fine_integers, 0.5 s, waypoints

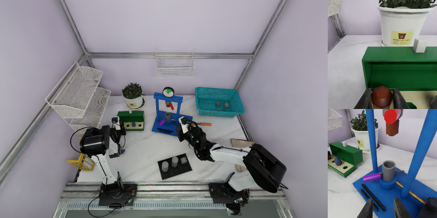R 327 -36 158, 81 52 -26, 54 -84 0, 29. L 412 358 65, 98 1 -21, 1 -100 0, 28. Camera -117 57 869, 63 -1 -77, -1 -100 0
32683,-3628,15801,-21673,-6388,-16563,2919,41156,35751,6532,-24353,-133,-19663,2785

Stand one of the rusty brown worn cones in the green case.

32639,-3661,15834,-21631,-6423,-16564,2834,41145,35759,5791,-24637,-198,-19391,1728
